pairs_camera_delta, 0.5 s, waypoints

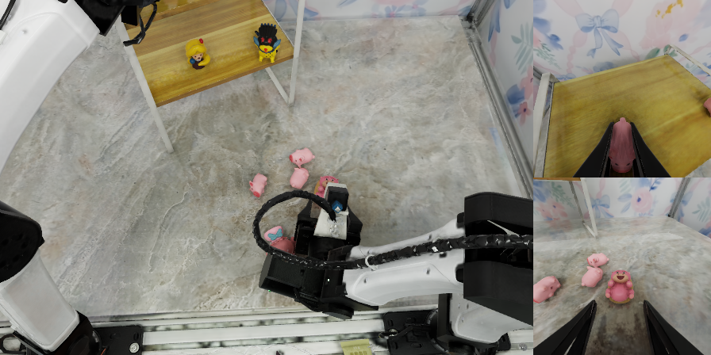R 114 58 705, 13 -65 75, 99 13 -7, 61. L -143 -301 539, -5 -54 84, 100 -5 3, 24. Camera 701, 0 -45 -89

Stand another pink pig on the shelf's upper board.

R: position x=-1 y=+0 z=+0 rotation rx=-0.2 ry=+0.1 rz=+0.0 grip=+1 | L: position x=+3 y=-4 z=+5 rotation rx=+0.6 ry=+0.5 rz=+0.6 grip=-3
